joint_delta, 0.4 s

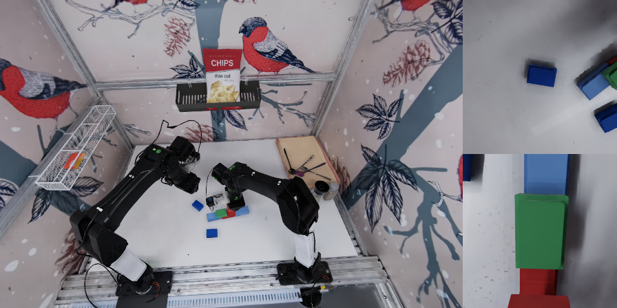R joints 44 112 88 -67 1 -56, 261 -52 80, -1 0 -100, 99 17 -1, 31. L joints -30 94 97 -79 0 0, 290 133 221, 20 -12 -97, -51 -86 0, 73. Camera -125 -28 871, 66 -2 -75, -5 -100 -2

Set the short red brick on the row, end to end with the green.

R504512447569505504489 L500500500500500500501
